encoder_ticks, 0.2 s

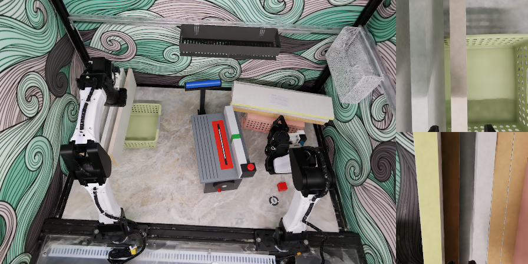R joints 5 113 38 71 23 90, 478 -326 145, 95 -31 -5, -6 0 -100, 10. L joints 8 113 116 -68 3 6, 463 353 232, 43 1 -91, 1 -100 0, 33. Camera -122 28 1000, 51 0 -86, 4 -100 2
2109,3335,2486,2851,2312,3076,10,2138,3330,3369,1269,2080,2115,33

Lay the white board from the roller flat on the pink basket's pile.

2110,3312,2479,2866,2313,3076,9,2138,3330,3369,1269,2080,2115,32
